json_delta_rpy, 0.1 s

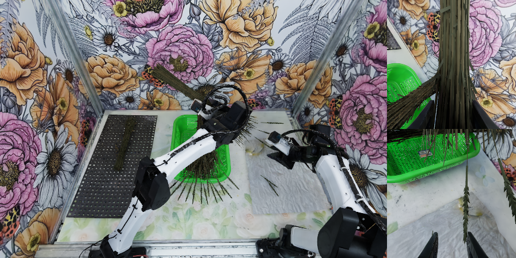R 310 -296 196, 57 45 -69, 78 -57 27, 36. L 457 -44 318, 93 30 -19, 33 -54 77, 46. Camera -134 60 865, 65 -5 -76, -6 -100 2

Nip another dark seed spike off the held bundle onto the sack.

{"right": {"position": {"x": 4.3, "y": 5.6, "z": 1.1}, "rotation": {"roll": -0.1, "pitch": 0.2, "yaw": 0.1}, "grip": 0.33}, "left": {"position": {"x": 0.0, "y": 0.0, "z": 0.5}, "grip": 0.04}}
